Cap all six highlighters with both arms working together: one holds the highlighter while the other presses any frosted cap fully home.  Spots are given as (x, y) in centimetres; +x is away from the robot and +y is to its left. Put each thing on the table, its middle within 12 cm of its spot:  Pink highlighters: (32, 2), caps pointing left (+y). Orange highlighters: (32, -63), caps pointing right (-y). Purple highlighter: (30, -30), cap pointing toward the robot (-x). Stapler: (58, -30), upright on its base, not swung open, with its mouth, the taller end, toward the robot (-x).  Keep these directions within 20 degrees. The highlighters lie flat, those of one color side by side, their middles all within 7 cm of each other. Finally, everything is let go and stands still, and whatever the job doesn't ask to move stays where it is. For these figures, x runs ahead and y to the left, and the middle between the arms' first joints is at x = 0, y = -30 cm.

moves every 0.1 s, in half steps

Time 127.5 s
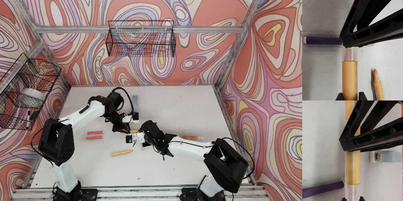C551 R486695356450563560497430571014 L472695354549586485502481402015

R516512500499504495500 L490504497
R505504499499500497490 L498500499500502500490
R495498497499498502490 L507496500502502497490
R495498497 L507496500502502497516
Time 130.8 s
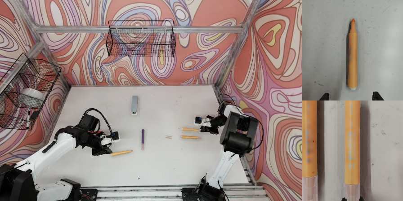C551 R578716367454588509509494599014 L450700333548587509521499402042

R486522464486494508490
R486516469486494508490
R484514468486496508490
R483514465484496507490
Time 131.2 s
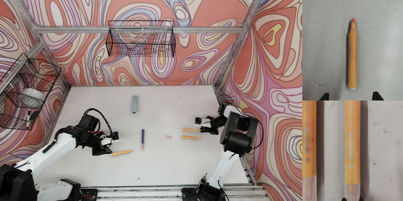C551 R578717367454588510508494599014 L450700333548587509521499402042

R483512465484496507490
R483510465483496509490
R484508468486496508490
R486506473487496506490
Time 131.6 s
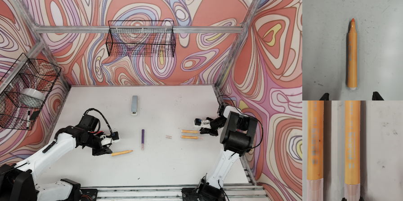C551 R577718365452588506507498600014 L450700333548587509521499402042

R490502481493498505490
R494498490
R496498495
hold
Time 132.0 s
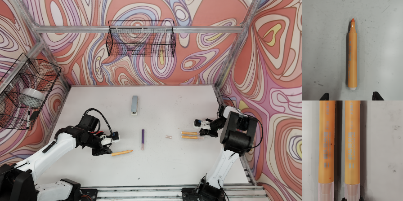C551 R576719363451587503506501600014 L450700333548587509521499402042

hold
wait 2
R501498503500500500514
R501498503500500500510
R501498503502500501508
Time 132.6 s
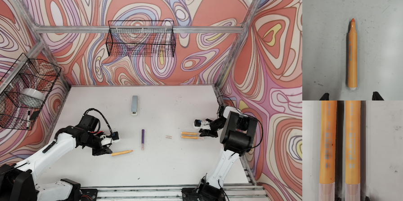C551 R576719363451587502506501600024 L450700333548587509521499402042

R500498504
R500498504
R500498504
R500498504
R501484505
R500472507
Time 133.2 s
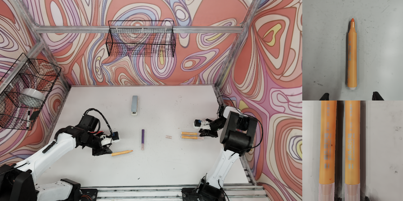C551 R576718362451587502506501600024 L450700333548587509521499402042

R489442507500502500500
R479416509
R440410500503506499506
R401410491503510499506
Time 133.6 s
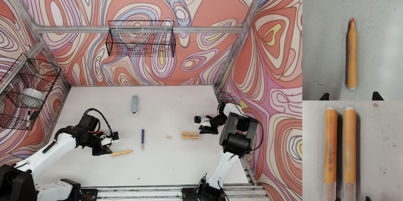C551 R572710363451587503507500600027 L449700333548587509521499402042

R362426478502514501510
R346446471499520502507
R351464478499524502509
R361470493502528501506
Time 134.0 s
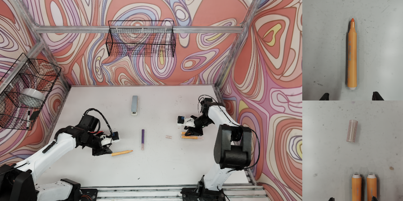C551 R547701356452587501508503600040 L449700333548587509521499402042

R392490511506528501505
R417506524511526502500
R454518527509522501500
R479518525509518501500
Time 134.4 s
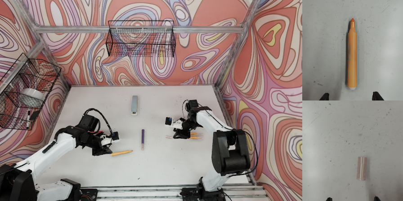C551 R534703354451587503515505599043 L449700333548587509521499402042

R493508528510514499500
R496504523510508499500
R497498521511506497500
R497498517509504496500
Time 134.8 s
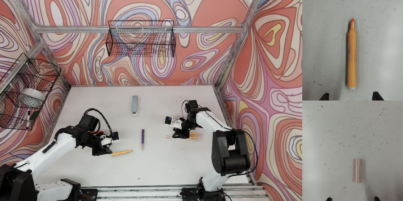C551 R534704356451587505519505598043 L449700333548587509521499402042

R498500515509502496500
R498500515509502496500
R499498513508502498500
R501498510505502499500
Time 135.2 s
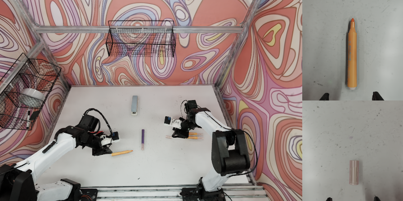C551 R533705357452587507520503598043 L449700333548587509521499402042

R501496505
R501496503
R500496500
R500496500
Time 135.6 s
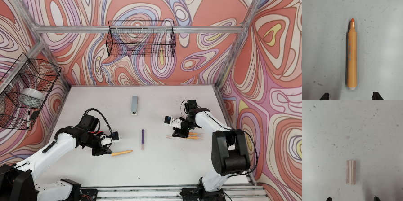C551 R534705358452587509520501598043 L449700333548587509521499402042

R500496500
hold
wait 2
R495508509506500501500 L509506512505500499500
R489518519512502500500 L518512524511500497500
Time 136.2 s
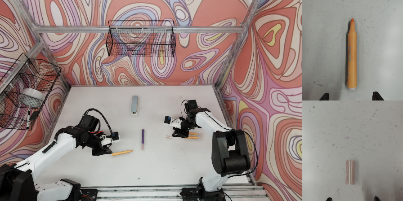C551 R533705358452587510520500598043 L450700333548587510520500402042

R479544516509502501500 L534536525511500497500
R473564510504504500500 L545556526508500498500
R476570505500504500500 L546572520
R482574503496504500500 L543572522503496499500
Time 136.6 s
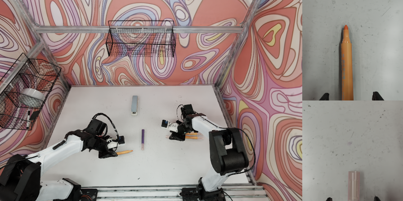C551 R530713357452587511520499598043 L456710332549587507517499401042

R489556507496504500500 L534558525504494500500
R492540509 L529546526504494500500
R495524509 L519530523505494499500
R497518505 L512522519504494500500
